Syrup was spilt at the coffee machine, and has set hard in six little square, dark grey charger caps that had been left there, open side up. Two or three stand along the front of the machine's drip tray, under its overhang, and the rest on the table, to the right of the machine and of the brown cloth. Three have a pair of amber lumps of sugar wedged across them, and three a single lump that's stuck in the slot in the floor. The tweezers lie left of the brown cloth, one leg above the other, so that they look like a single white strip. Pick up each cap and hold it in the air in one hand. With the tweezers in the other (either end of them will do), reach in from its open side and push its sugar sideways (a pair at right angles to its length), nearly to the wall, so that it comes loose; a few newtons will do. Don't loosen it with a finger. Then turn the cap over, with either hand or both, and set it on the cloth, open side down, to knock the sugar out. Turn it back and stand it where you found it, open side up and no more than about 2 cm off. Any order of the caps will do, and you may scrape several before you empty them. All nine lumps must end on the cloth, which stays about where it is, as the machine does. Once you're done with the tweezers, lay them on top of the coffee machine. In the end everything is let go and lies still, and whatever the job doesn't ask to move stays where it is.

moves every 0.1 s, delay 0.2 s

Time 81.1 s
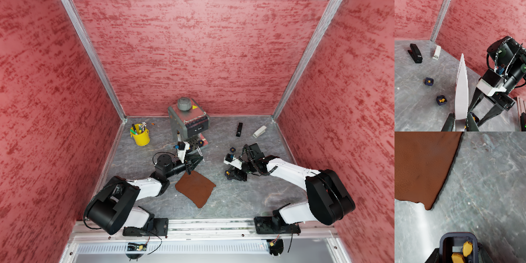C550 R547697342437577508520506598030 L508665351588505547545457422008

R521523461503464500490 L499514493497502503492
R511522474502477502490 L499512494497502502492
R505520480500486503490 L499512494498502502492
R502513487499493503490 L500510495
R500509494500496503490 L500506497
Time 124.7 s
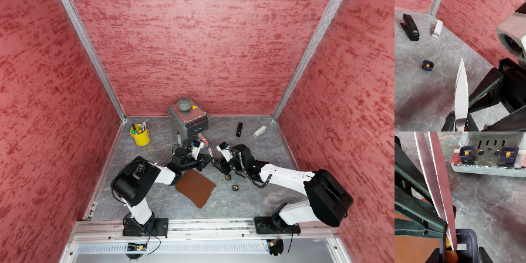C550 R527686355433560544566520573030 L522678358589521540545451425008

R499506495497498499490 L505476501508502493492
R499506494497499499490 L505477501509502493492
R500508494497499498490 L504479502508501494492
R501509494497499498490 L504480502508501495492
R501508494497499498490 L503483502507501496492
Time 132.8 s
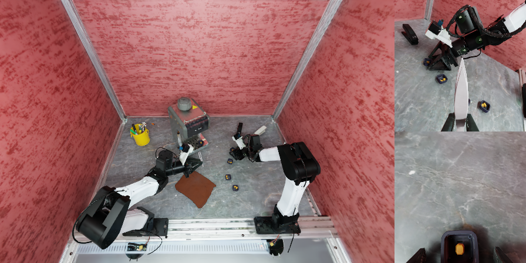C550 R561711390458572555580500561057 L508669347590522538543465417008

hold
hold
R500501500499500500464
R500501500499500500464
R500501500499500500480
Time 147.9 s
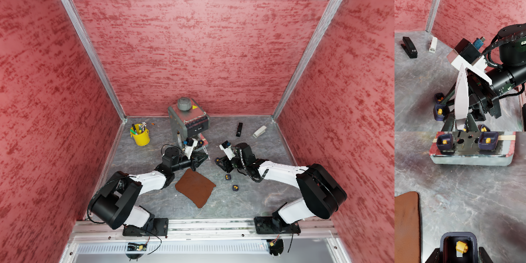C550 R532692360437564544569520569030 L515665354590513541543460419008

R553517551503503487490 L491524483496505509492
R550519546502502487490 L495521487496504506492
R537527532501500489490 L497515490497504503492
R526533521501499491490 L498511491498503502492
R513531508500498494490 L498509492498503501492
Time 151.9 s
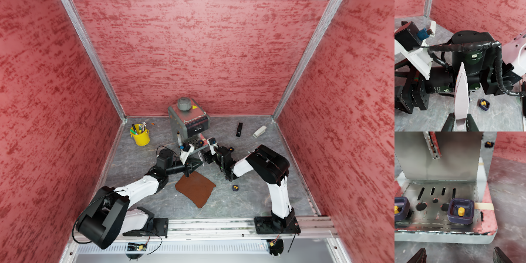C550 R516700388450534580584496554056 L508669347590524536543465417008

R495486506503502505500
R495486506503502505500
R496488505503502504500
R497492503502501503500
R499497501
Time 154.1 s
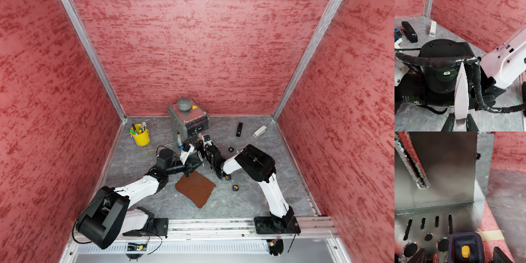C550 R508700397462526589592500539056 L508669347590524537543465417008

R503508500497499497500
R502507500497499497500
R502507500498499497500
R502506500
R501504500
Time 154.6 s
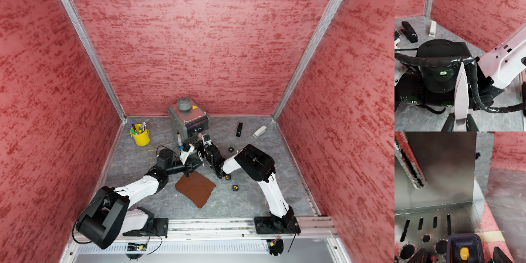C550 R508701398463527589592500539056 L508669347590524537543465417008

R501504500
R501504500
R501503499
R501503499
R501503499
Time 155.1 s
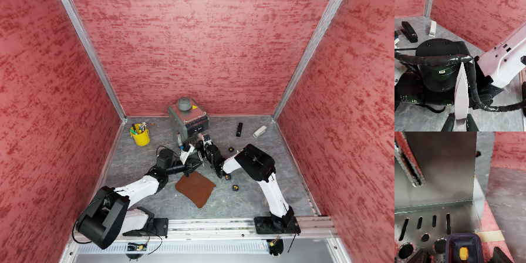C550 R508701398462528588592499540056 L508669347590524537543465417008

R501503499
R501503499
R501503499
R501503499
R503503500499500500488
R505503501499500499488
R505503501499501500470
R506503501499501500476
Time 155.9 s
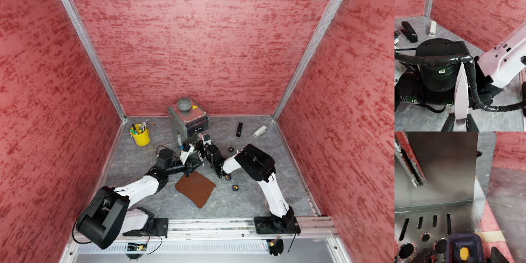C550 R508701398462528588592499540048 L508669347590524537543465417008

R506503501499501500487
R505503501499501500492
R505503501499501500492
R505503501499502499492
R506497500
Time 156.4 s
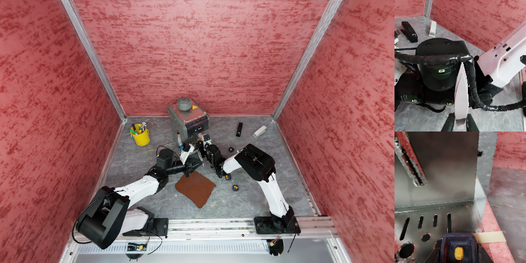C550 R508701398461528588591499541030 L508669347590524537543465417008

R505491499
R509484489
R512476480
R515468465500500501490
R513459456502497504490
R509452442503489511490 L502497496501498503492
R504448433503481517490 L504494491501497505492
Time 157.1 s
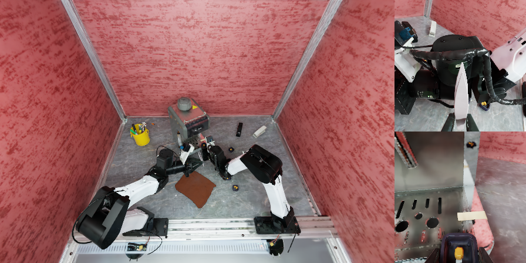C550 R515701392464535587592496539030 L508669347590524537543465417008

R500449427502473522490 L509489484502495511492
R495448425502468526490 L514488479502493515492
R490450432503469526490 L516493490502492516492
R489452441503472524490 L513503502500491515492
R487457458504478521490 L507515513498491513492
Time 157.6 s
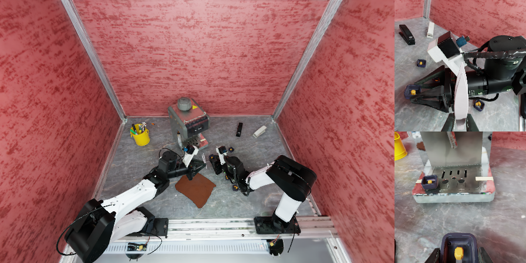C550 R525693364443536574581508558030 L513663340588527539546471416008

R488461469504483517490 L504517515498493509492
R489467482505488514490 L503511510499496506492
R490471489505492511490 L503502506501499503492
R491473494505495510490 L503497503
R492475495505496509490 L504496502
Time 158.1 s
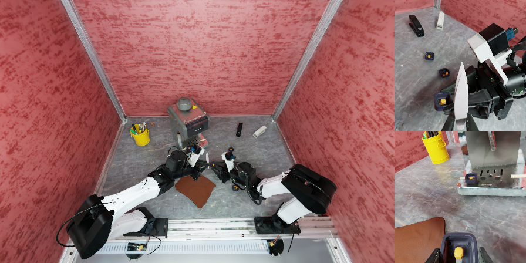C550 R525688352426529560566520572030 L515666342581537545555475421008

R493475496505497509490 L504496502
R493475496505497508490 L504496502
R494477497505498507490 L503497501
R495483498504498505490
R497492499502499503490 L500502500
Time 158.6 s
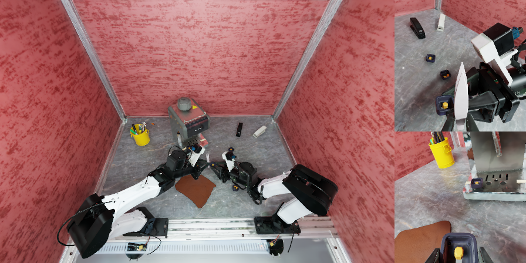C550 R524684351423525558563522574030 L516665343581537545556476420008

R498499499 L500502500
hold
R500503499
R500504499
R501504500
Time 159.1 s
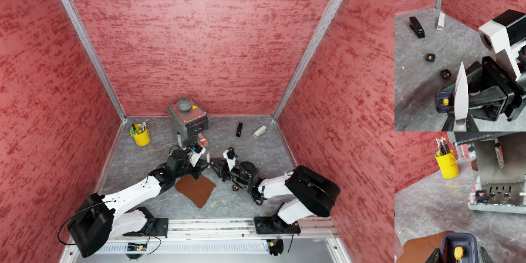C550 R523680351421519558561522576030 L516666343581538545555477420008

R501504500
R501504500
R501504500
R501503500
R500503500
R500502501
R500502501
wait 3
L499495506
L498491512
L503491516
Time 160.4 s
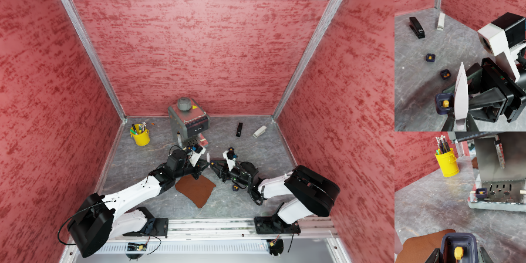C550 R523681350421520558561522576030 L516666343581538545555477420008

L507496516
L512505513
L513508513
L512509511
L511507510
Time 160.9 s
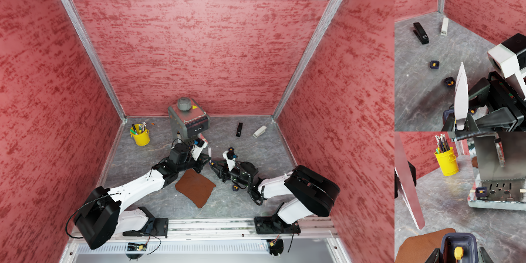C550 R523681350421521558561523576030 L518663349580538546557477421008

L509507506502501498492
L508507503503501498492
L506509500503501498492
L503512499502501498492
L502517496
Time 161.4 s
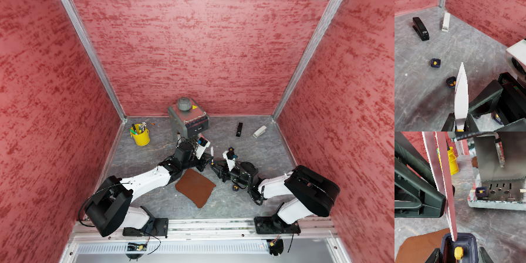C550 R523681350421521558561523576030 L521668353580540545557476421008

L500519496
L500516496
L499512497
L499510497
L499509496
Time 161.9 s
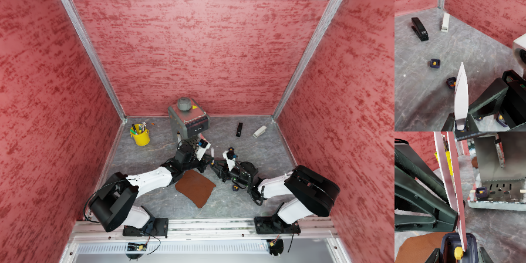C550 R523681350421520558561523576030 L522671354580538546556477420008

L498509496
L498510496
L498510496
L499509496
L500505498
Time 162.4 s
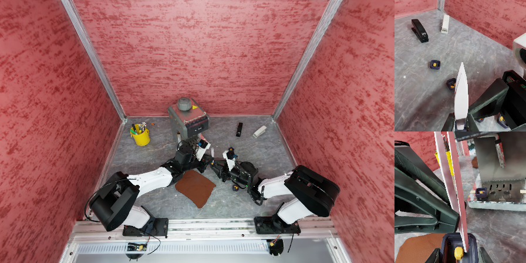C550 R523681350421520558561523576030 L522672354581537546556477420008

L500502498
L500502499
L499502499
hold
hold
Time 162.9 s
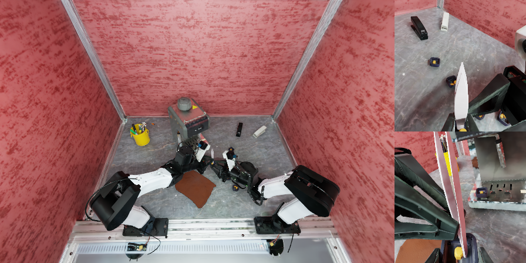C550 R523681350421520558561523576030 L522673353581537546556477420008

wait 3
R502500501 L500501499
R503500503500501500490 L500500499
R505500505500502500490 L500499500
R507500507500503500490
R509500509500504500490 L500498500
R511500511500505500490 L501498500
R512499511501505500490 L501498500
R512499512501506500490 L500498500
R512499512501506500490 L500498500
R511499512501507500490 L500498500
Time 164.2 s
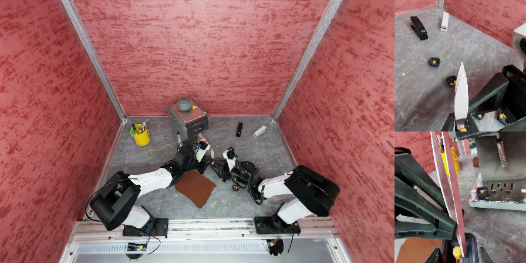C550 R523681350420521556560523577030 L522673353581537546556477420008

R511499512501507500490
R511499512501507500490 L500498500
R511499512501507500490 L500498500
R511499512501507500490
R510499511501507500490
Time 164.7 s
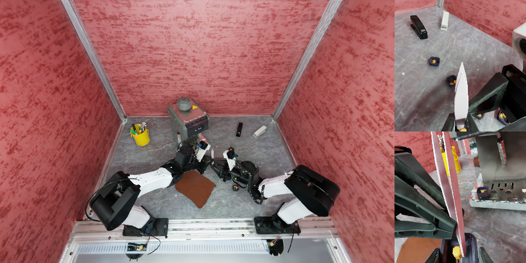C550 R523681350420521556560523577030 L522673353581538545556477420008

R506499507501505500490
R506499507501505499490
R506500506501505499490
R506500506501504499490
R506500506500504499490
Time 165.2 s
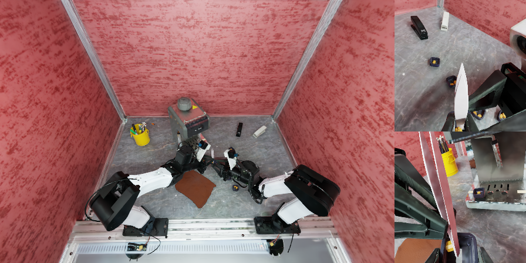C550 R524681352421520558561523576030 L522673353581538545556477420008

R506501505500504499490
R505501505500504499490
R505501505500504499490
R505501504500503499490
R504501503 L499502499
R504501503 L499502498
R504501503 L500502498
R504501503 L500502498
R504501503 L499502498
R504501503 L499502498
R504501503 L500502498
R504501503 L499502498
R504501503 L499502498
R504501503 L499502498
R504501503 L505502504
R504501503 L511501510
R503501502 L511495512499500499492
R501503499 L509491511
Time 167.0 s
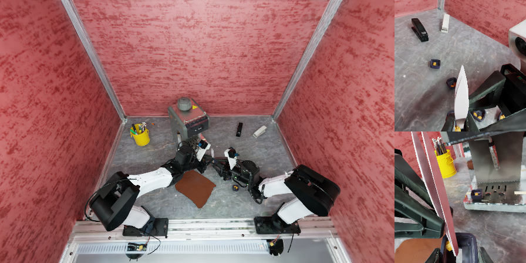C550 R525681352422520559562523575030 L522672354581537546556478420008

R497503495 L504484508498500497492
R496503494499497500490 L501479509498499496492
R491502489499493500490 L500482507499499495492
R491502489499493500490 L501483505500500495492
R490502489499493501490 L502486505501500496492
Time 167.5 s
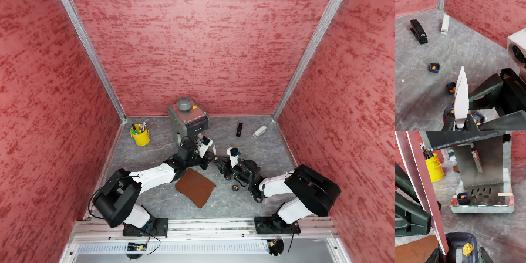C550 R528681356428520566569522569030 L525669356581538545556475421008

R490500489500492501490 L502488506502500496492
R490499489500493501490 L503487507503500496492
R492499491500494501490 L503487507504499496492
R494499493500495501490 L503487507504499496492
R496499495500497501490 L503488506504499497492
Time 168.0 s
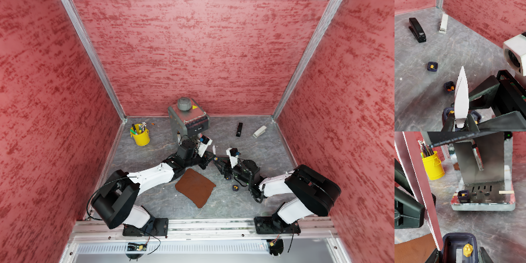C550 R528681356427521565568522570030 L524669356581539543555472421008

R498499498 L502491506503499497492
L501494504
L500499502
L500502501
L500503500
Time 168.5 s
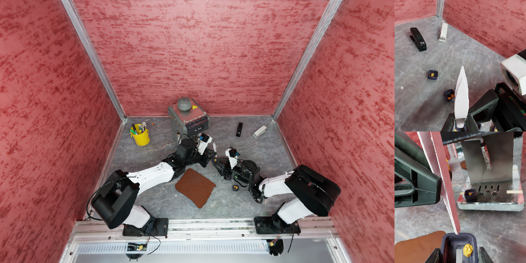C550 R526681354424520562565522572030 L525665357582534545555473421008

L500504500
L500504500
L500504500
L500504500
L500503500
L500502500
L500502499
